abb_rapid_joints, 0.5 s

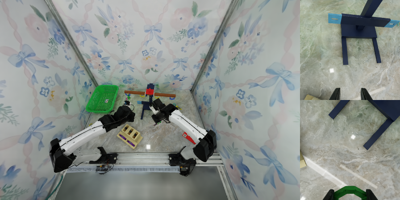R joints 39 82 76 -62 2 3, 257 -105 195, 31 21 -93, 57 -82 0, 37. L joints -46 69 59 -34 -16 -33, 275 83 225, 67 -31 -67, -21 -95 24, 27. Camera -121 -56 898, 63 0 -78, 0 -100 0
T_ROB_R: MoveAbsJ [39.2,81.6,75.8,-61.6,1.9,3.5], vmax, fine, tool0;
T_ROB_R: g_MoveTo 37.2;
T_ROB_L: MoveAbsJ [-46.2,69.1,59.4,-34.1,-16.0,-33.0], vmax, fine, tool0;
T_ROB_L: g_MoveTo 26.9;

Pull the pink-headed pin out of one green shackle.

T_ROB_R: g_MoveTo 26.2;
T_ROB_L: MoveAbsJ [-66.4,72.5,21.2,36.8,-16.4,-58.2], vmax, fine, tool0;
T_ROB_L: g_MoveTo 33.5;
